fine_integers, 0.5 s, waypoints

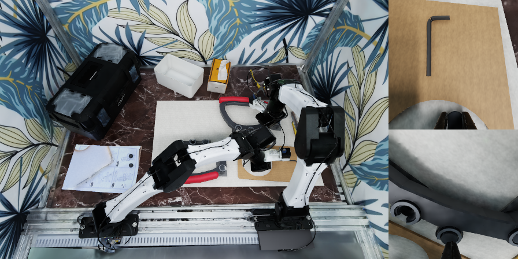R 355 -301 61, -1 0 -100, 52 -85 0, 0. L 202 -294 21, -8 -62 -78, -99 12 1, 16. Camera -114 6 887, 49 -1 -87, -4 -100 -1
35545,-30112,6113,30234,8510,-227,0,20210,-29446,2141,17050,-19116,5901,1635

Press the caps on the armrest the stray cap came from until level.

34694,-29872,3883,30355,8537,-899,0,20592,-27435,6025,17110,-19131,5809,944
